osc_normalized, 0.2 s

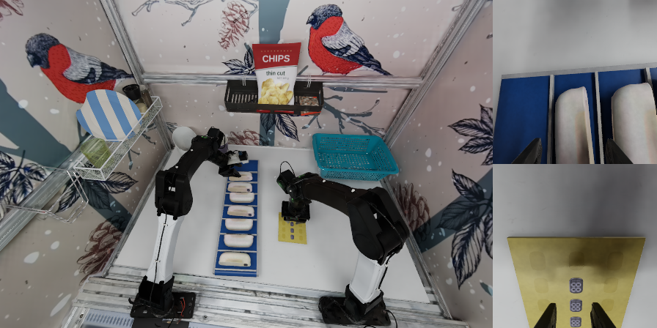R 289 -145 39, -1 0 -100, -11 -99 0, 27. L 508 84 96, 10 -63 -77, -99 4 -16, 51. Camera -102 9 802, 68 4 -73, 3 -100 -3

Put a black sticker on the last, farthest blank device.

[0.000, 0.000, 0.000, 0.000, 0.000, 0.000, 0.42, -0.001, -0.001, 0.000, 0.000, 0.000, 0.000, -0.16]
